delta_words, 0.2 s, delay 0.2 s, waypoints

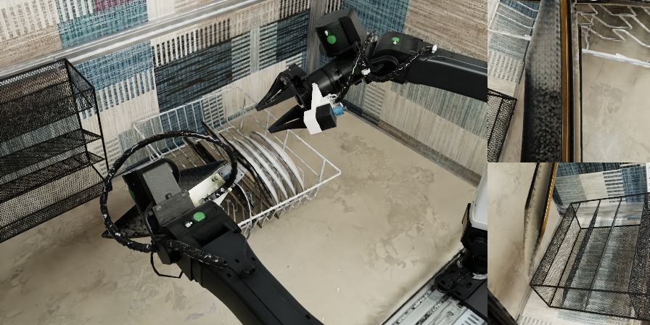R 49 539 741, -85 41 -32, -45 -89 6, 49. L -94 614 579, -3 59 81, 68 61 -41, 8. Camera 910, 0 66 75, 100 -1 0

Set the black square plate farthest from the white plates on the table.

R left 16 down 8 near 12 tipaway 2 ccw 2 tipright 2 close 1 L right 4 up 30 away 2 tipaway 7 cw 5 tipleft 9 close 8
